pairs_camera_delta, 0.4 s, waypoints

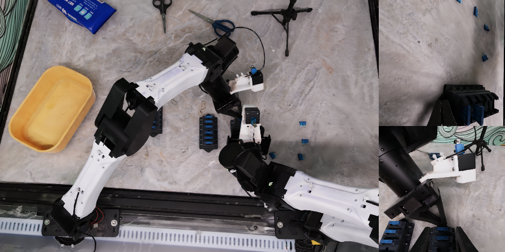R 142 -13 796, 0 -74 67, 100 -2 -3, 30. L 140 -33 875, 59 60 54, 10 61 -78, 0. Camera 845, -3 -31 -95

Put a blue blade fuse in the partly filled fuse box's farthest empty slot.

R: position x=+54 y=+10 z=-16 rotation rx=-13.0 ry=+2.1 rz=+0.2 grip=-1 | L: position x=+0 y=-7 z=-14 rotation rx=+1.7 ry=+0.9 rz=-0.3
